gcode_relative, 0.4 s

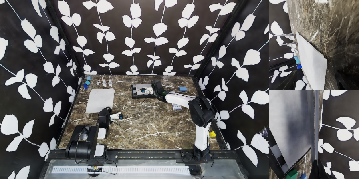R 498 -78 116, 84 -3 -54, 54 5 84, 1. L 310 295 43, 86 3 -51, -51 0 -86, 67. Camera -134 115 885, 62 -2 -79, -2 -100 2

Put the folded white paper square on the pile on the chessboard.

T1 G91 G1 X0.5 Y-1.5 Z-0.5 A0.0 B0.0 C0.0 S0.0
T2 G91 G1 X-0.5 Y0.0 Z-0.8 A0.0 B0.0 C0.0 S67.5
